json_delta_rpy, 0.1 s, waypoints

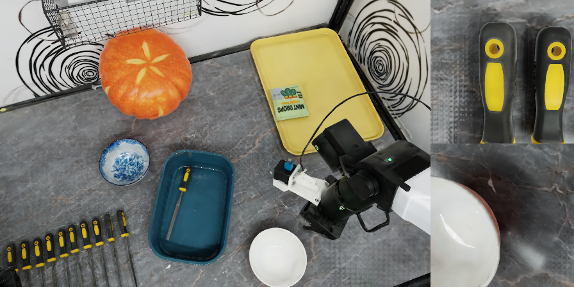R 220 -213 121, -1 31 -95, 55 -79 -26, 26. L 310 393 19, 33 0 -94, 2 -100 1, 5. Camera 148 -3 754, 41 -13 -90, -31 -95 0

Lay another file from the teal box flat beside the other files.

{"right": {"position": {"x": 0.3, "y": -0.2, "z": 0.2}, "rotation": {"roll": 0.4, "pitch": 0.3, "yaw": -0.8}, "grip": 0.30}, "left": {"position": {"x": 0.0, "y": 0.0, "z": 0.1}, "rotation": {"roll": 0.2, "pitch": 0.1, "yaw": 0.1}, "grip": 0.23}}
